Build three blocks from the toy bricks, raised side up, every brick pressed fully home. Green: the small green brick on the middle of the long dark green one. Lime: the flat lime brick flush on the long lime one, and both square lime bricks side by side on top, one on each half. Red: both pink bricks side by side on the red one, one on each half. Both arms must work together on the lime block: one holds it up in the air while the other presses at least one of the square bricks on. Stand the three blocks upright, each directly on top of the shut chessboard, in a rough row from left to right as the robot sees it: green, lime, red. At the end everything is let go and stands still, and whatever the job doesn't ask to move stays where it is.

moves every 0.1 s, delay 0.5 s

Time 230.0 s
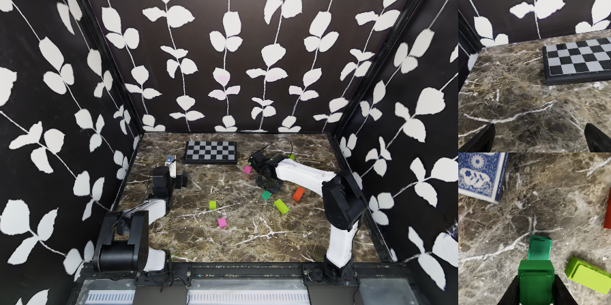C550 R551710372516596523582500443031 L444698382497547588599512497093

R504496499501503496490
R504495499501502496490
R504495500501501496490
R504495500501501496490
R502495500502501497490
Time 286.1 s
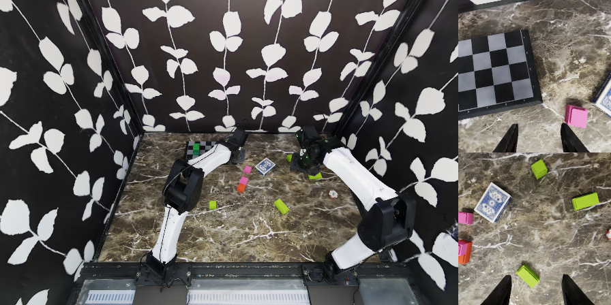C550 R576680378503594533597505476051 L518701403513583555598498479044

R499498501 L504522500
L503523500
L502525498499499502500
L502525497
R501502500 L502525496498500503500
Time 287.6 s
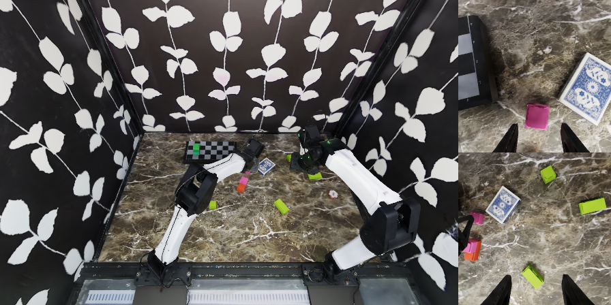C550 R574677378498593537597510479051 L531711399516582554597498475044

L499503499
hold
L500498501
hold
hold
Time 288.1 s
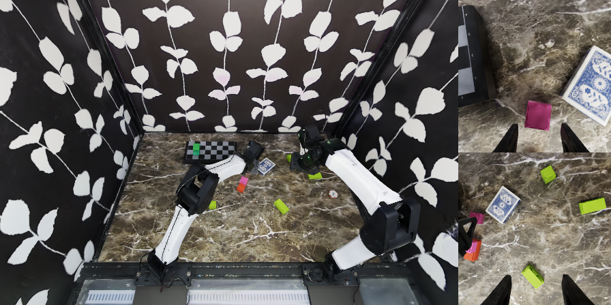C550 R574677378498593537597510479051 L530715397514584553597500476044

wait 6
L501500503501506499500
L503501506501513499500
L503507506501515499500
L503508505500514498500
L502509504500510499500
L502510502500507499500
L503511501500505499500
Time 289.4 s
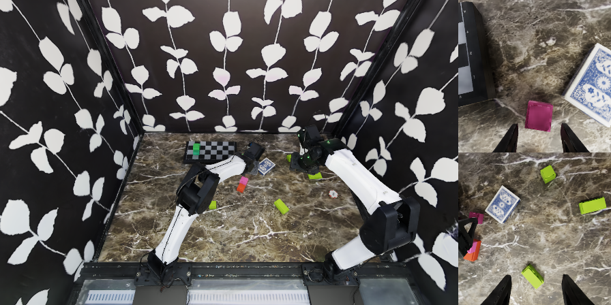C550 R574678378498593537597510479051 L531716397515583553596500473044

L502515500499504499500
L501516499498504500500
L500515499498503500500
L500514499498503500500
L499511500
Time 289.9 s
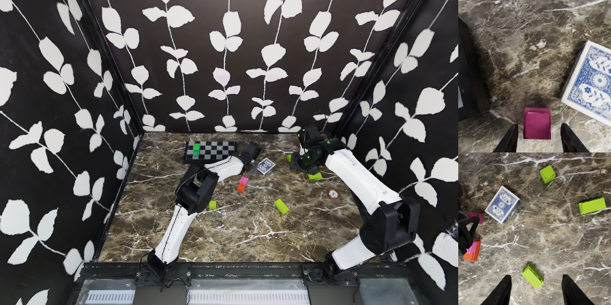C550 R574678378498593537597510479051 L531717399521582553593500464044

L499509500
L499508499
L499507499
L498507499
L498507499
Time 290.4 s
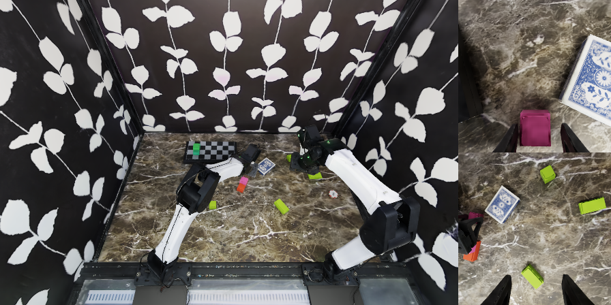C550 R574678378498593537597510479051 L532720399522582552593500462044

L498505500
L500502500
hold
hold
hold
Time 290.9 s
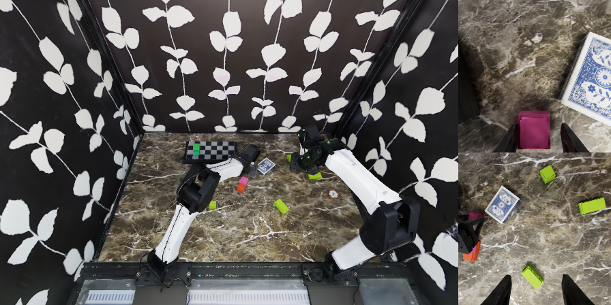C550 R574678378498593537597510479051 L531721399523583551592499461044

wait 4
L500499500501499499472
L500499500500499499472
L500499500500500500485
L500499499500500500487
L500499499500500500487
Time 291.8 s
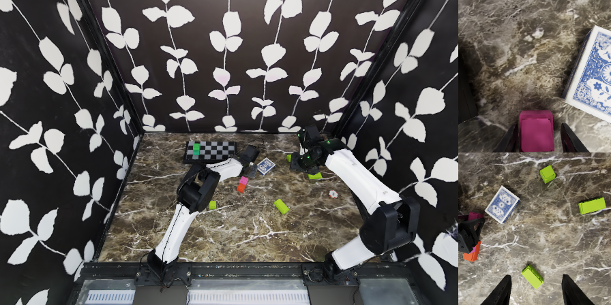C550 R574678378498593537597510479051 L531722398523583550592499461044

L500499499500499500487
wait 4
L499491500
L499483500
L499466500
L499448501
L499428501502501499490
L499411502503501498490
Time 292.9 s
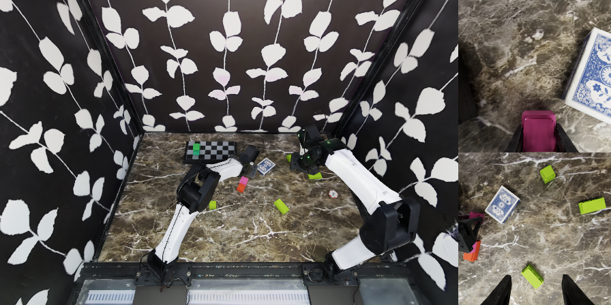C550 R574678378498593537597510479051 L531722399523583551592498461031

L499427500503501498490
L492435488
L484446474
L477458463
L474465459
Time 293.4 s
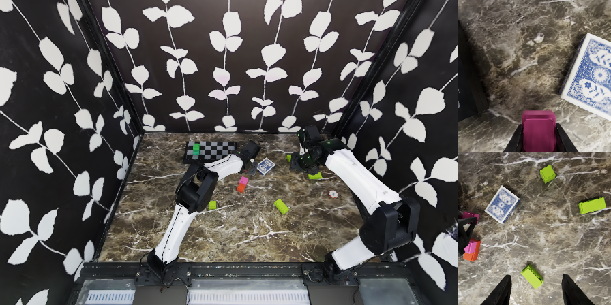C550 R574678378498593537597510479051 L531711399522584549592499461031

L475474459
L479486461501502500490
L481494464
L483497467503501498490
L489505474505501497490
